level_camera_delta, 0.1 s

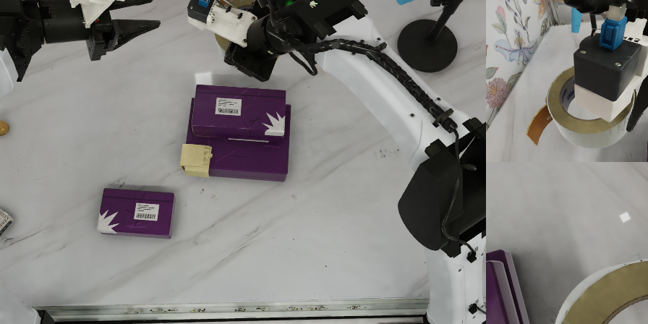R -11 692 446, -47 83 30, 36 -14 92, 26. L -133 598 451, 89 31 33, 26 26 -93, 35. Camera 851, 0 94 35, 100 0 0

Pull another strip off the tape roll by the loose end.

R495454473510481504474 L500500500500500500499
